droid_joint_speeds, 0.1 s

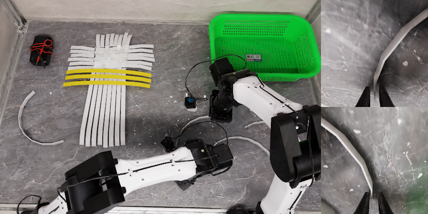R joints 16 112 73 -49 -2 -67, 342 -197 21, 3 5 -100, 99 -12 2, 12. L joints -71 127 96 -60 -2 -109, 143 -88 19, 4 3 -100, 62 -78 0, 12. Camera 4 -2 859, 40 -1 -92, 0 -100 1

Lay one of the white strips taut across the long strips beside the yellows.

[0.00, -0.04, -0.04, 0.05, 0.01, 0.00, 1.00, 0.00, 0.01, 0.01, -0.04, -0.01, 0.00, 1.00]
